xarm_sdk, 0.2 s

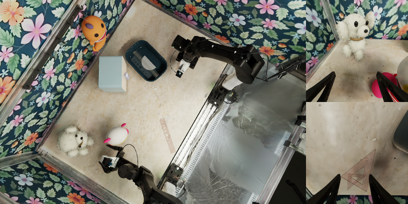R 270 -325 65, 1 -2 -100, 100 4 1, 63. L 385 342 101, 95 13 -29, 12 -99 -3, 92. Camera 255 56 1088, 5 -9 -99, -86 -51 0
right.set_servo_cartesian([269.9, -325.2, 65.1, 179.4, 1.0, 92.5])
right.set_gripper_position(584)
left.set_servo_cartesian([384.7, 341.6, 101.0, -173.8, -72.9, 1.2])
left.set_gripper_position(849)

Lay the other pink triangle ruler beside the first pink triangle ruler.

right.set_servo_cartesian([291.5, -360.8, 57.9, 179.9, 0.2, 88.6])
right.set_gripper_position(537)
left.set_servo_cartesian([384.7, 341.6, 101.2, -173.8, -72.9, 1.2])
left.set_gripper_position(850)
